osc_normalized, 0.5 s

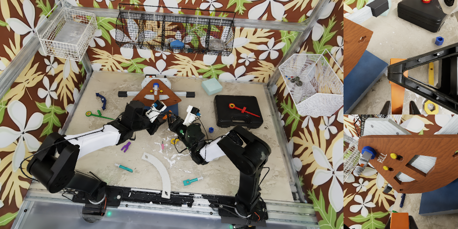R 347 32 150, 79 61 0, 31 -41 -86, 15. L 323 64 139, 56 -66 -50, -77 -64 -1, 23. Camera -158 2 876, 57 2 -82, 8 -100 3

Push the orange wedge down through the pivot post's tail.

[0.008, -0.005, 0.000, -0.001, 0.000, -0.010, 1.00, -0.102, 0.104, 0.089, -0.008, 0.004, -0.004, 0.52]
